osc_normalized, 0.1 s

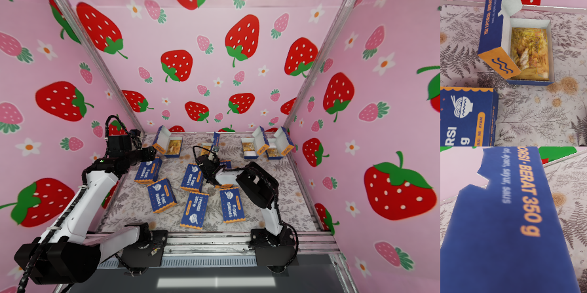R 421 -4 111, 92 -3 -38, -16 -94 -30, 43. L 347 314 260, 76 2 -65, 6 -100 4, 74. Camera -73 -51 800, 64 -1 -77, -1 -100 0

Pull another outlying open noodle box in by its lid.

[-0.002, -0.002, -0.001, 0.000, 0.000, 0.000, 0.37, 0.000, 0.000, 0.000, 0.000, 0.000, 0.000, -0.56]
